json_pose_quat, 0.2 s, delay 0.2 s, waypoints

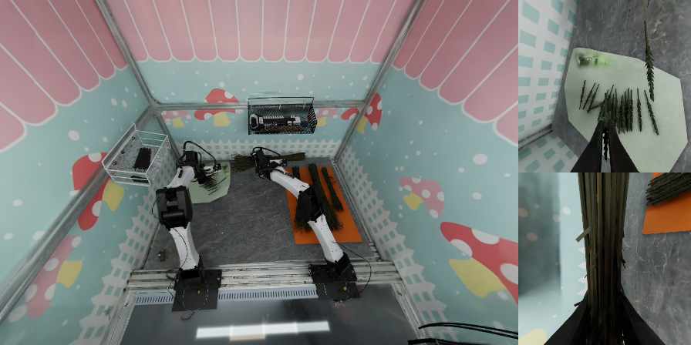R 578 -48 165, 83 -29 -47, -51 -9 -85, 36. L 518 315 103, 50 -22 -84, -84 -34 -41, 6. Camera -126 55 884, 65 -4 -76, -5 -100 2
{"right": {"position": [0.578, -0.048, 0.165], "rotation": [0.242, -0.583, 0.628, -0.455], "gripper": 0.036}, "left": {"position": [0.518, 0.315, 0.103], "rotation": [0.063, -0.771, 0.570, -0.277], "gripper": 0.006}}

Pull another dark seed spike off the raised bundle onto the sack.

{"right": {"rotation": [0.242, -0.585, 0.627, -0.455], "gripper": 0.000}, "left": {"position": [0.516, 0.314, 0.107], "rotation": [0.060, -0.767, 0.574, -0.280], "gripper": 0.000}}
